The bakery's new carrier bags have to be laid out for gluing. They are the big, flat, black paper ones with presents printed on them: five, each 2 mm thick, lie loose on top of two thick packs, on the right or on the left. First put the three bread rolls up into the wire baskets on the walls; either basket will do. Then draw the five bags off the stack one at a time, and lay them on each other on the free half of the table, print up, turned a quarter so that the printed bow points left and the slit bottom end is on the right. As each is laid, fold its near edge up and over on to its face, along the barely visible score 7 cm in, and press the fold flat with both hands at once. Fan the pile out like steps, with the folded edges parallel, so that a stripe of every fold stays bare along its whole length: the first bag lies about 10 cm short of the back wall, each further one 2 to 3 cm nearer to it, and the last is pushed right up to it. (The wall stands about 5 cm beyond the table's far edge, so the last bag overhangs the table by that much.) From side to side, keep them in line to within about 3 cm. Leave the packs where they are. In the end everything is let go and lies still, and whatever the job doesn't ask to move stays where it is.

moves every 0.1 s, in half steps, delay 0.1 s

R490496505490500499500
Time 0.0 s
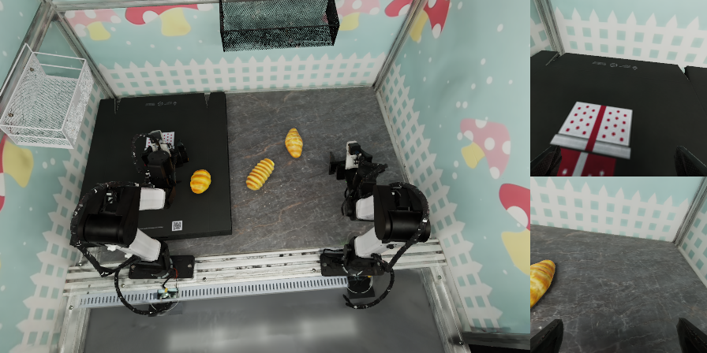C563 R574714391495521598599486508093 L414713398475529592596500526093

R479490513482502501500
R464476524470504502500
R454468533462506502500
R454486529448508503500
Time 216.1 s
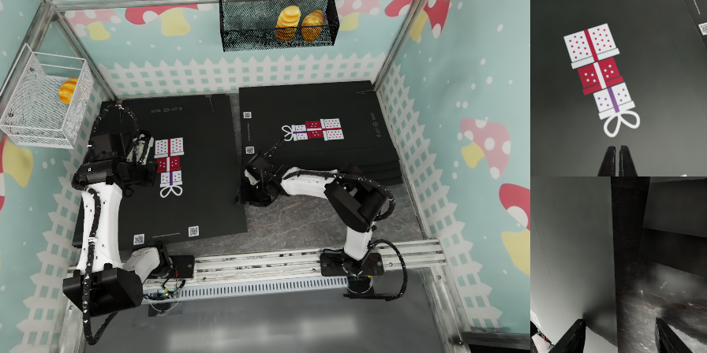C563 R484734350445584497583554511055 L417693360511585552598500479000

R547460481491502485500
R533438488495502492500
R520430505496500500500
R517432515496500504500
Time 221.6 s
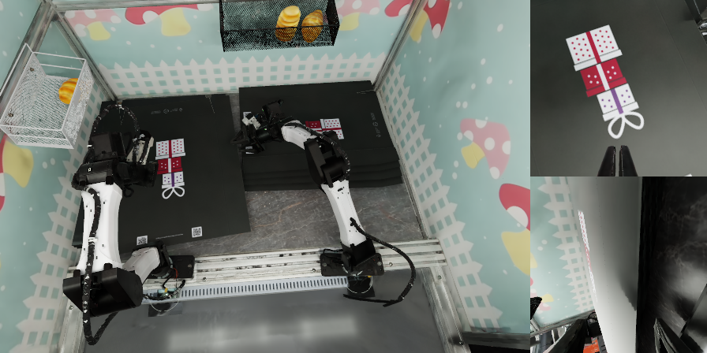C563 R474729405409538483538592504055 L417693360511585552598500479000

R474496504
R476494506
R483492509
R489492511506502500500
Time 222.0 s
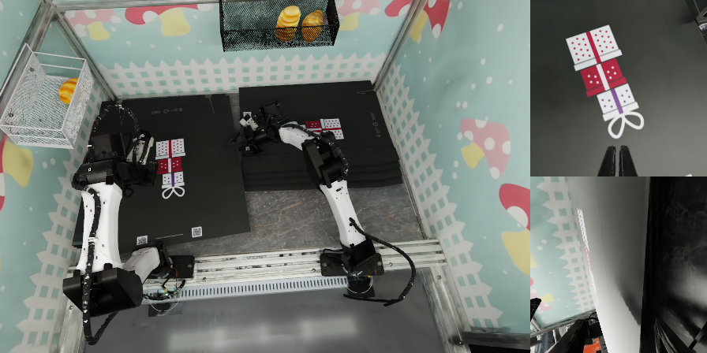C563 R472730404409538482538592503055 L417693360511585552598500479000

R493492514506502498500
R493492514506502498500
R493494514506502498500
R496498508
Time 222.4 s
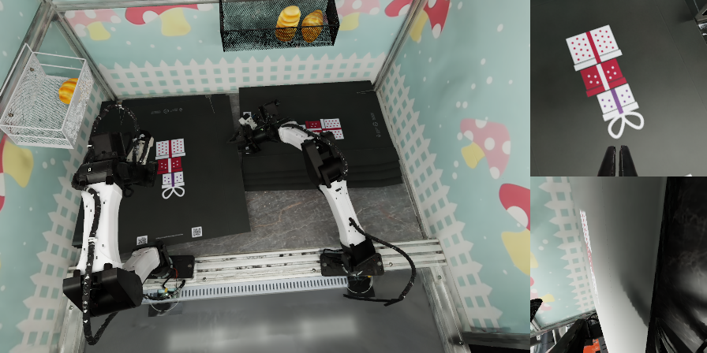C563 R471728406409537482537593505055 L417693360511585552598500479000

R498504504
R500506502
R500504500
hold
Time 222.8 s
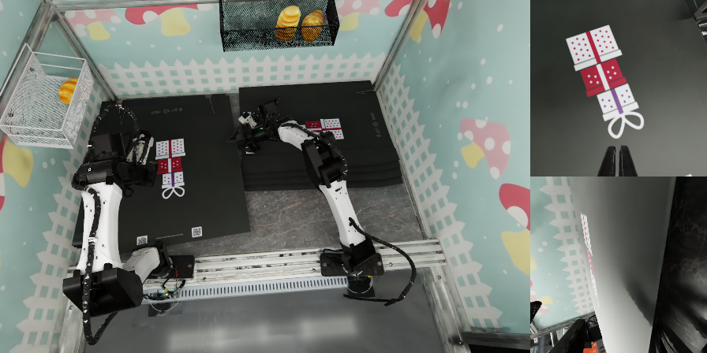C563 R471729406409539483538592505055 L417693360511585552598500479000

hold
hold
hold
R500498500500500502460
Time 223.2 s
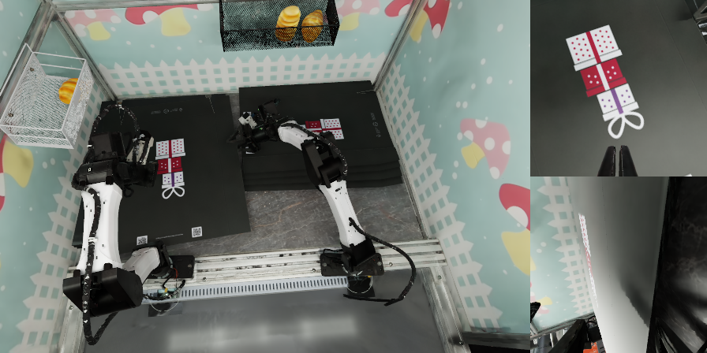C563 R471729406409539483539592505055 L417693360511585552598500479000

R500496500500500502460
R502494500500500502463
R502492500500500502483
R502490500500500500495
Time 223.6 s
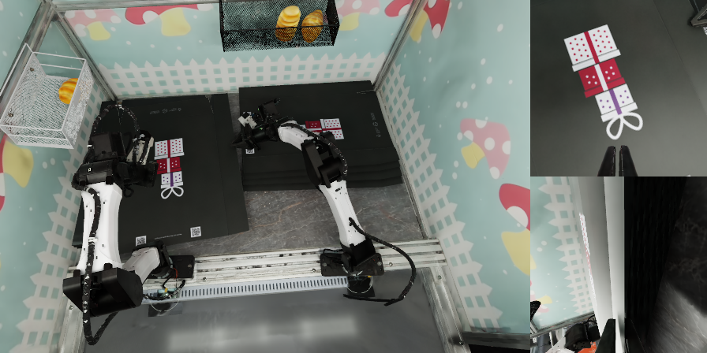C563 R470728406409537483537593506004 L417693360511585552598500479000

R508504501497506492500
R530498494497510486500
R551492489497516480500
R577486481498524472499
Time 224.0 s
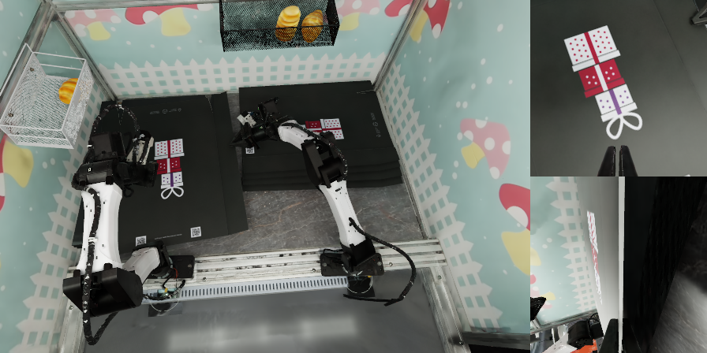C563 R470726405409537482536593507002 L417693360511585552598500479000

R594480478498528466499
R593478486496528468499
R597476488496530468499
R597474482496530470499
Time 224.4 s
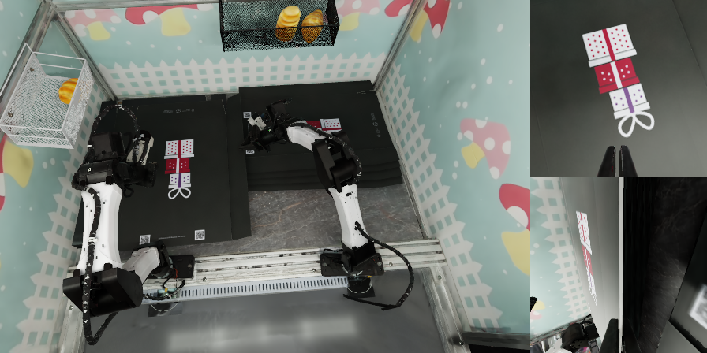C563 R481725401413549491548587504001 L417693360511585552598500479000

R588470477496526474499
R588464471494528474499
R590466470494530474499
R586470467493528478499
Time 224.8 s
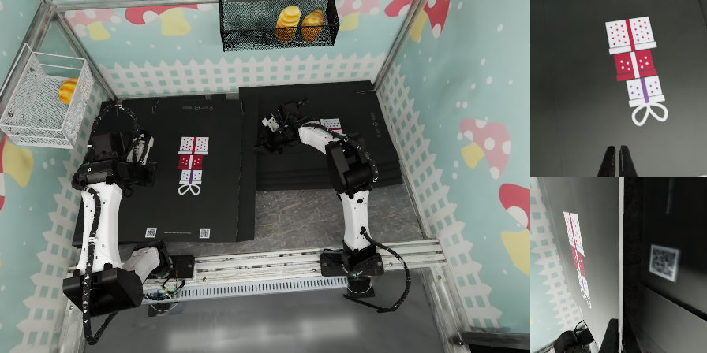C563 R493722398420560500560580498002 L417693360511585552598500479000

R588470466493530478499
R591472462491530477499
R585478461491528479499
R585476459491530479499
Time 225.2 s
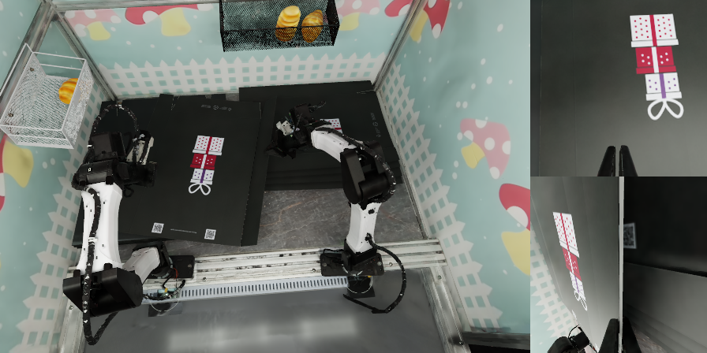C563 R505719392428569508568573491002 L417693360511585552598500479000

R587480455489532479499
R581482455489530481499
R585482453489532481499
R587486449489534481499
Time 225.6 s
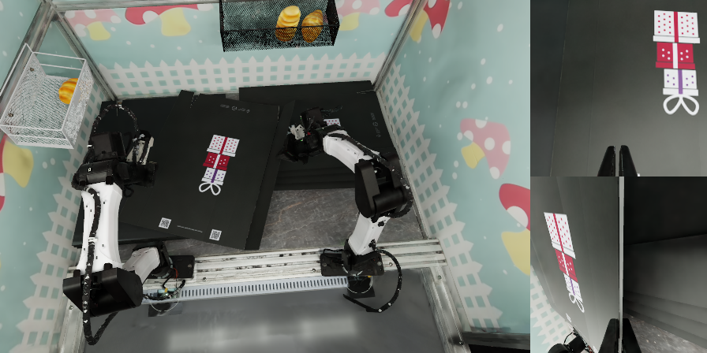C563 R515717387436576514573565482002 L417693360511585552598500479000

R583490451487534481499
R585488449487536481499
R587490449485538479499
R581494451485536481499
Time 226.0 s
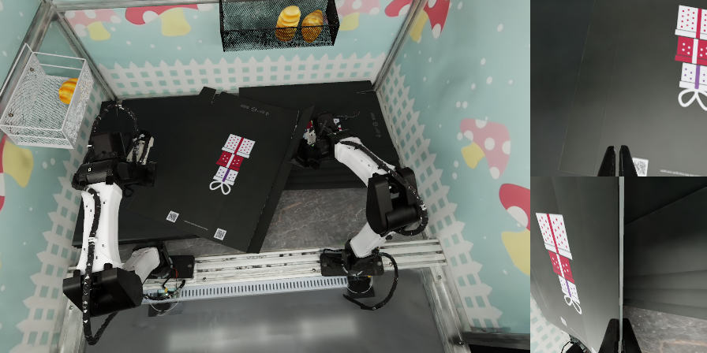C563 R526715380446582520576558470002 L417693360511585552598500479000

R584496447483540479499 L526502506502506498500
R588498445481544479499 L551502511504510498500
R573500453483536483499 L549502511504508498500
R567500458483536483499 L553506513504506498500
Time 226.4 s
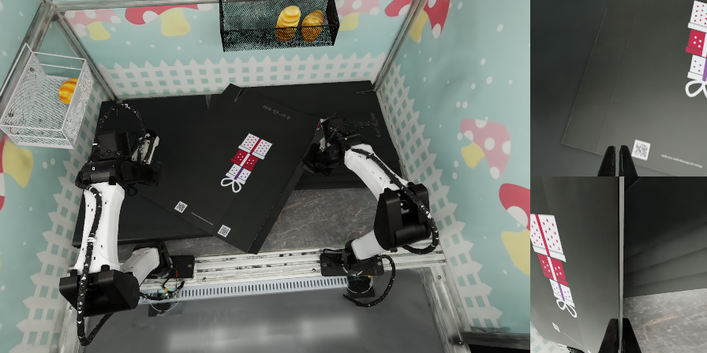C563 R537714374457588522576548456002 L422693361515584552596499473000

R559502462483534483499 L557510516504504498500
R561502460483536483499 L575512519504508498500
R550500467487530487499 L551516515
R550500469489532487499 L547518519500500500500
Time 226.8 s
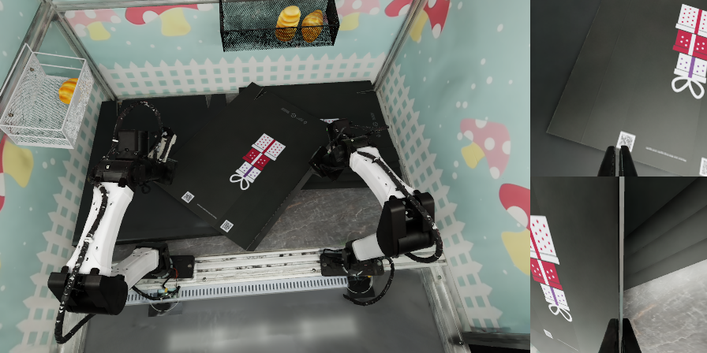C563 R544713370467592521573539444002 L434692363521582553594498465000

R550502469487534487499 L555518520502500500500
R556502467485536485499 L575518523504506500500
R546500473489530487499 L551514519
R546498477489532487499 L547512523504500500500
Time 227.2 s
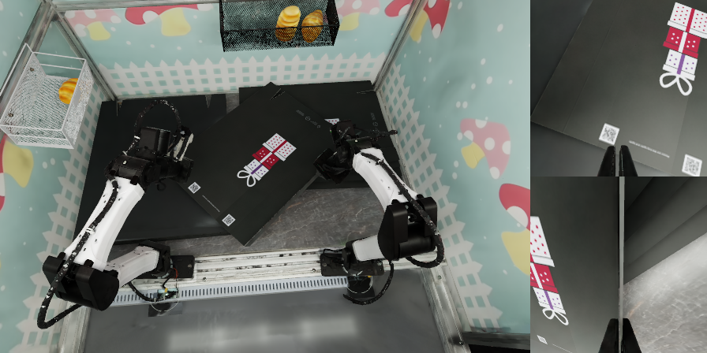C563 R549714367474595519567532433002 L445693365525582552591498459000

R545496483489532487499 L555510523506502498500
R551494487487536485499 L577510525506506498500
R543492493491530487499 L557504524506504498500
R540492503491532487499 L554498527508502499500
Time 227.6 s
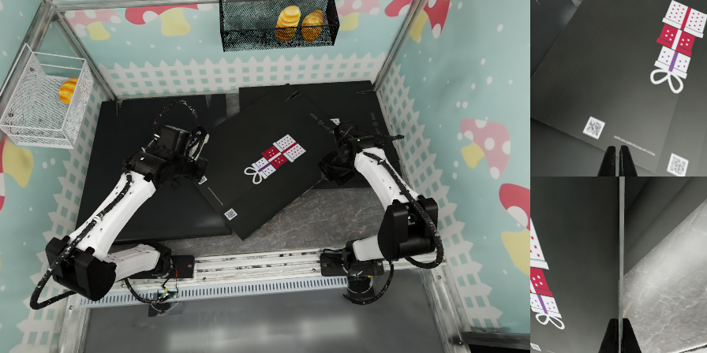C563 R553714365480597515561524425002 L456696367529582550588497454000

R542498507487532485499 L562490532512504497500
R547500511483538485499 L582486535514508495500
R542500507487530487499 L562488528512506495500
R539500513487532487499 L560486530512504495500
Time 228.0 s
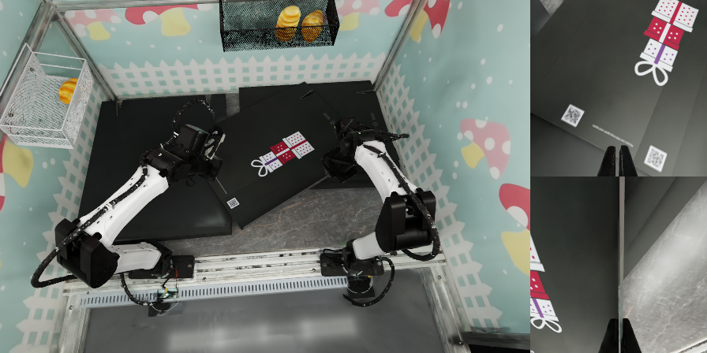C563 R557714367486598512553517417002 L466697369532581549585497448000

R539500520485532485499 L564486532512504495500
R542502533483536485499 L584486533512508495500
R539502522487532487499 L562490528510506497500
R539502524485532487499 L562488528512506497500
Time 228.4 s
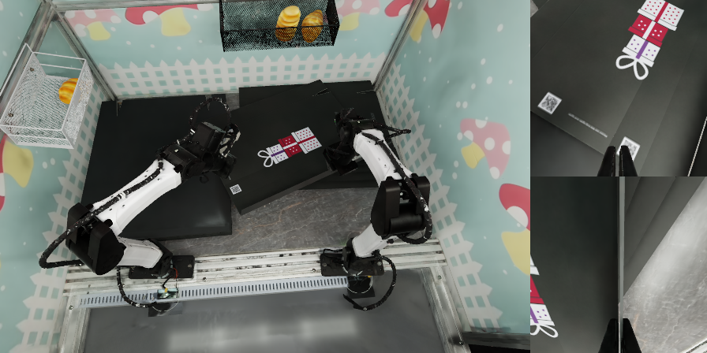C563 R559714373490599506544510411002 L477697372537580548582497443000

R536500532483534487499 L568486530512506495500
R537502550481536485499 L586488534512510495500
R536506534485530487499 L564490528510506495500
R535502542491532487499 L562492526510506495500
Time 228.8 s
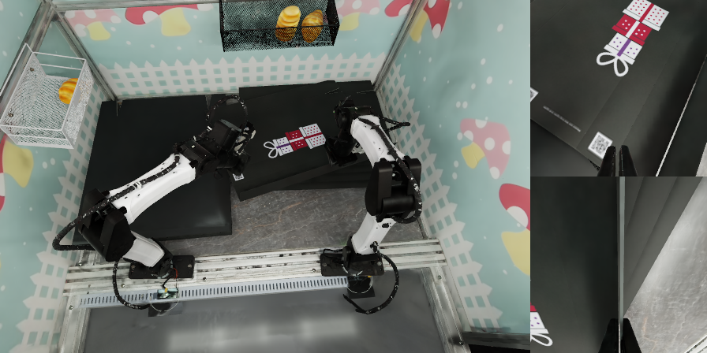C563 R561716378494600496536498407002 L488698375540578548578498438000

R537498554495534488499 L568490526512508495500
R534498564493536488499 L588492532512512493500
R531504552497528488499 L568494526512508495500
R529506550501526490499 L556504528512506495500
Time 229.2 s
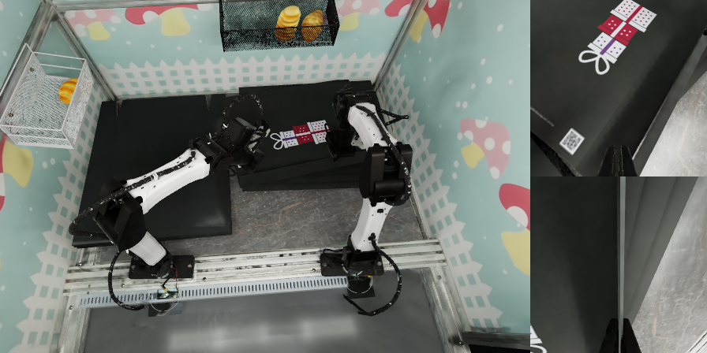C563 R563716384497599486525488404001 L499699377544576547575498434000

R529502546505522490499 L548508527512506493500
R527502546503520490499 L552510529514506493500
R524504538503516490499 L543508525512506493500
R520506531503512492499 L529506522512504493500
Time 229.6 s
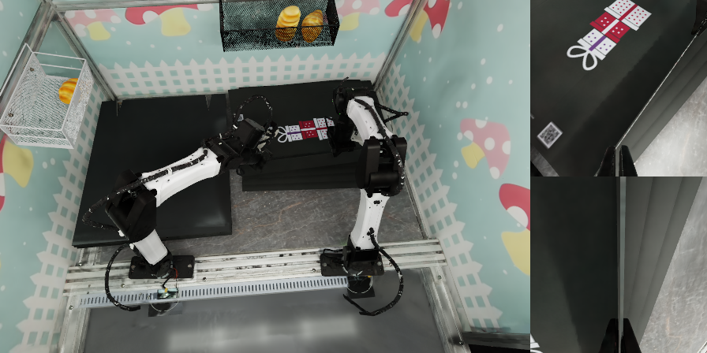C563 R565718389498599483516484403001 L505703380547575547573498432000

R518506527502510494499 L519506521514504493500
R516506527504510494499 L513512519512502493500
R516508525504508494499 L505526514508502497500
R516508525504508494499 L501536510
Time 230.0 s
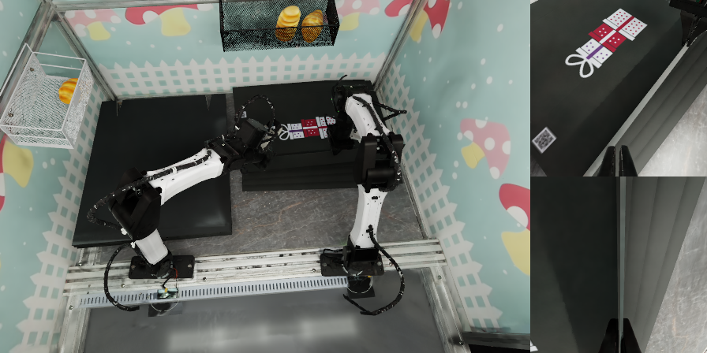C563 R565719391499598481513481403002 L508702383550570551572498431000

R515506523504508496499 L501534508504502500500
R515506523504506496499 L501532508506502498500
R515506523504506496499 L499532508506502498500
R515504521504506496499 L499526508
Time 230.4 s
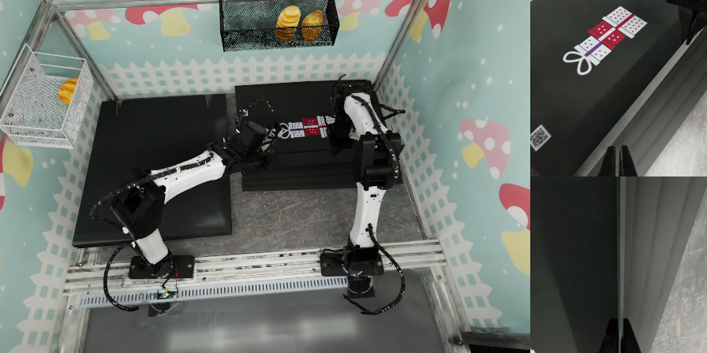C563 R565720393499598480511480403002 L509706383551569551572499430000

R515502519504504496499 L497520508
R515500517506504496499 L498514506
R515500515506502496499 L496514504
R515500515506502496499 L494516502
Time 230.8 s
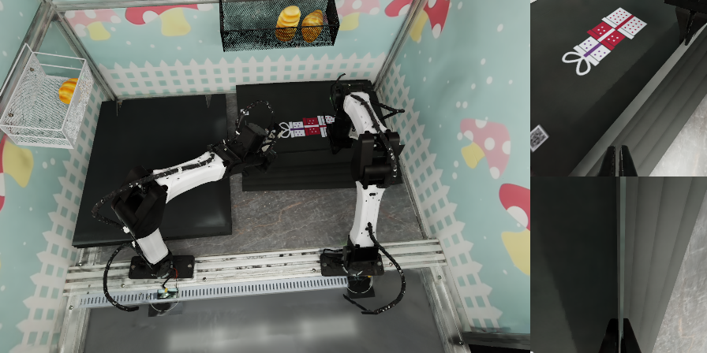C563 R565721393500598479510479403001 L509706384552568552572499430000

R515500515506502496499 L494516502
R513500515506502496499 L494514502
R509500511 L498508502
R505500508 L500504502
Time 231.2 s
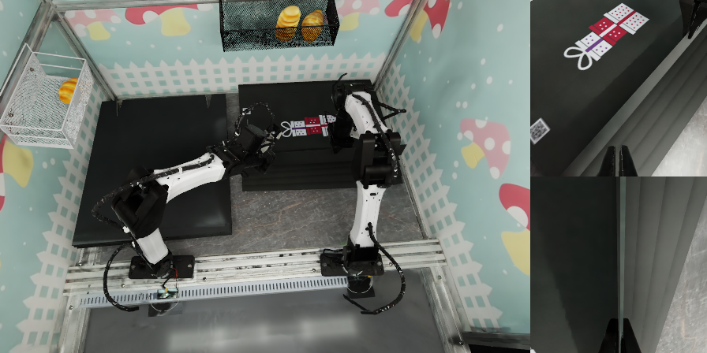C563 R566720394500598480508480402002 L508708384551568552571500430000

R504500506
R504500506
R504500506
R504500506
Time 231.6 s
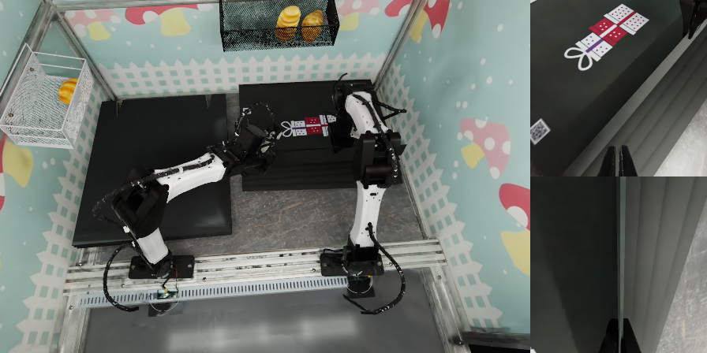C563 R566720394500598480508480402001 L509708384552568552571500430000

R504500506
R504500506
R504500506
R502500506
R502500506
R502500506
R501508516508500499540 L500508502496500504500
R500514526512500499540 L500512504494500506500
R495516518510500503540 L500514506492500507500
R489516487496502508516 L500504506494500506500
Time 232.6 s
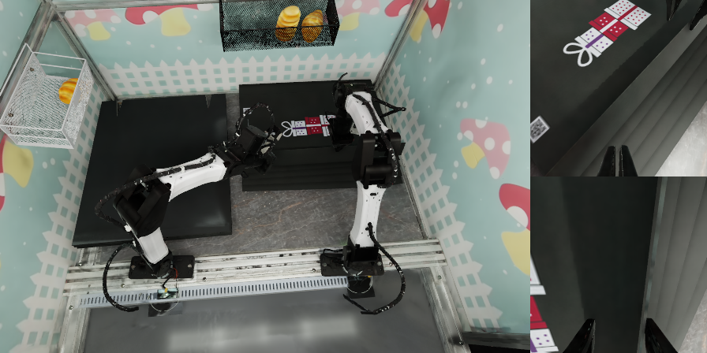C563 R568721402503600494510493401043 L508711384550570551571500430000

R486518467485502509508 L503494510496500504500
R485518453479504509500 L505490512496500504500
R485518447477504511500 L505492514496500506500
R484520443475504510500 L503496512496502506500
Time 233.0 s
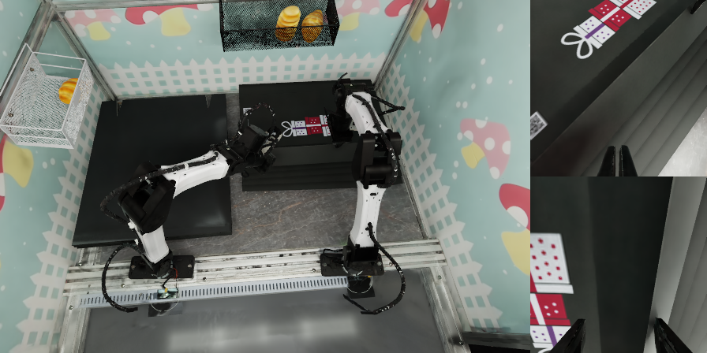C563 R568722408504600502511502401055 L508714385548573549572499430000

R484518441473504510500 L501496510496502506500
R484516439471504510500 L502494506
R484516437471504510500 L502488504
R484516435471504510500 L504484502
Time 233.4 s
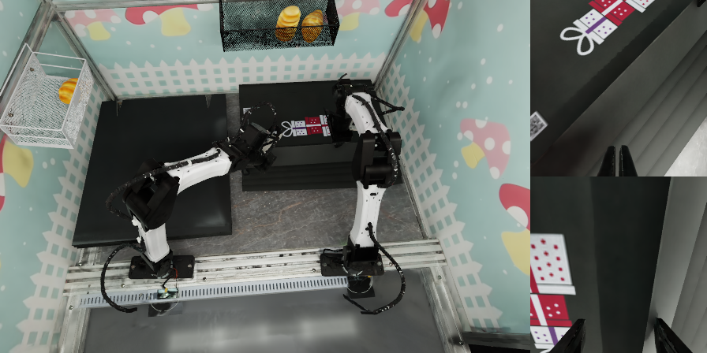C563 R568723408504600503511503401055 L508716386546575547572500430000

R484516435471504510500 L504482502
R484516435471504510500 L504482504
R484512439473504510500 L504480504
R487506447475504508500 L504482504
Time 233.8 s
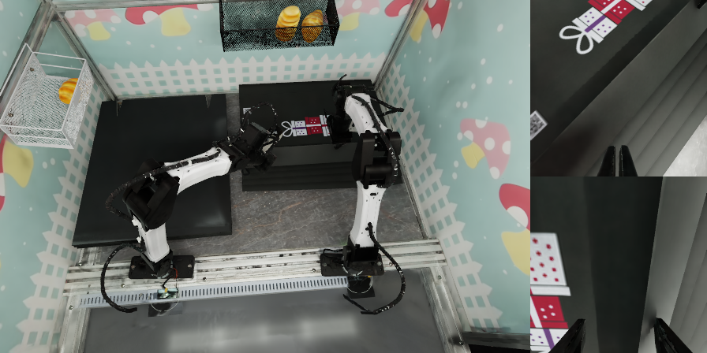C563 R568724407503600501511500401055 L508715386546576546571500430000

R491502457482504505500 L502490502
R496500468486504503500
R497500478490502501500
R499498488
